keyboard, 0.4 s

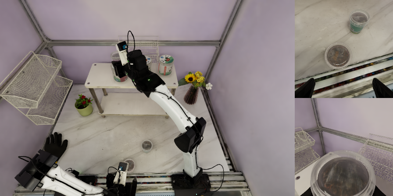R -132 421 578, -58 15 80, 81 -2 59, 57. L -94 776 145, 21 69 69, 97 -5 -25, 91. Camera 885, 1 77 64, 100 -1 0

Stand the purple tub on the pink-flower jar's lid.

R> a1 f1 x2 L> s1
